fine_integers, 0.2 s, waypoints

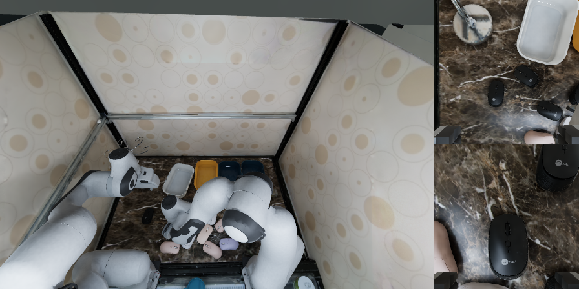R 229 133 95, 0 0 -100, 90 -44 0, 78. L 328 298 316, -1 0 -100, 0 -100 0, 78. Camera -91 -49 1128, 66 -4 -75, -3 -100 3
22865,13349,9536,-26618,-16612,1,7800,32778,29769,31578,31401,-59,-103,7799

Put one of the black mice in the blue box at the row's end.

22985,13473,8980,-26654,-16628,66,7800,32778,29769,31577,31401,-59,-103,7799
